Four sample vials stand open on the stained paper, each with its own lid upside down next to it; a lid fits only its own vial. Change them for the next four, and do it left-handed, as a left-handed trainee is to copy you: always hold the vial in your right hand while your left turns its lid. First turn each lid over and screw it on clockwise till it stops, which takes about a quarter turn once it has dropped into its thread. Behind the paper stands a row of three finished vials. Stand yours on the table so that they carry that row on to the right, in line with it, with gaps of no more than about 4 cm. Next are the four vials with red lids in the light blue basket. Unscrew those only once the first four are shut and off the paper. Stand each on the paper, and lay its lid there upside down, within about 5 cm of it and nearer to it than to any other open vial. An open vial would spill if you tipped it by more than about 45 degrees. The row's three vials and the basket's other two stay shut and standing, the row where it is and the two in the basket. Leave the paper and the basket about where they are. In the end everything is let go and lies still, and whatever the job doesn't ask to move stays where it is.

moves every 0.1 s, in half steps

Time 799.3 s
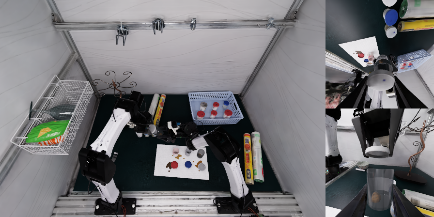C552 R495692354401491493493492599045 L488678351545589507521482596053

L525506514503494498500
L518508512
L512508506
L508504504
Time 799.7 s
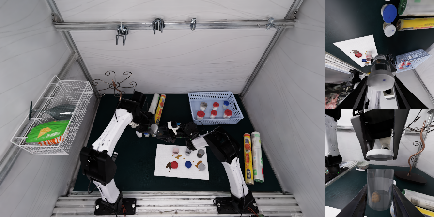C552 R495692354401491493493492599045 L490679352546588509519481596053

L507502503
L507500503
L506500501
L504500499
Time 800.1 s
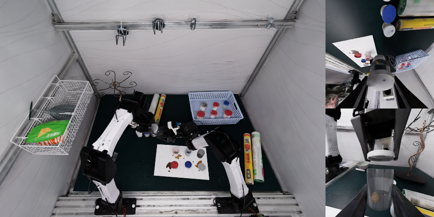C552 R495692354401491493493492599045 L491679352545589509519481596053

hold
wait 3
L503502500
L503504500
L504508499497502500500
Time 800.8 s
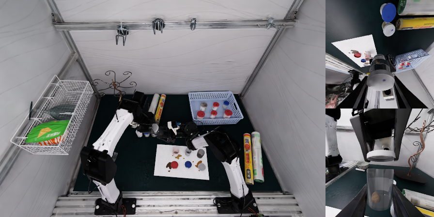C552 R495692354401491493493492599045 L491679352546588509519480596053

L504512499
L506514501
L507512500
L507512500
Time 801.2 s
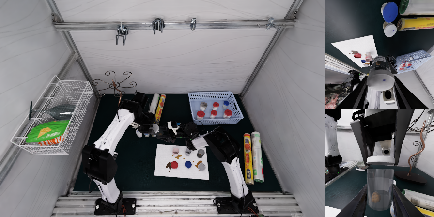C552 R495692354401491493493492599045 L492681352545589508519482596053

L508512501
L508514501
L510514503
L510516503
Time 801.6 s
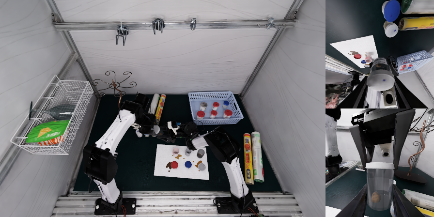C552 R495692354401491493493492599045 L493684352545589507519482596053

L510516503
L510512503
L510512503
R500492500 L510508500
